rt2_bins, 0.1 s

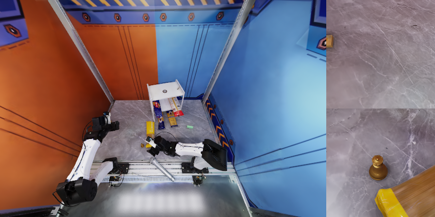R 148 37 101, 31 72 -63, 92 -39 0, 87. L 284 345 211, 72 10 -69, 14 -99 0, 87. Camera -127 -67 890, 65 0 -76, -1 -100 -1

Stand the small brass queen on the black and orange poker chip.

0 129 130 128 128 128 128 34 128 128 128 128 128 128 25
